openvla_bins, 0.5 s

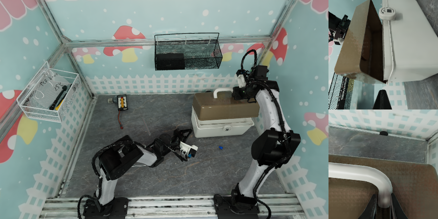R 387 -83 862, -8 2 100, 99 -11 8, 15. L 135 115 841, 79 -46 40, -2 64 77, 0. Camera 884, -1 -62 -78

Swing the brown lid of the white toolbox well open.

128 128 128 128 128 128 0 128 128 128 128 128 128 0
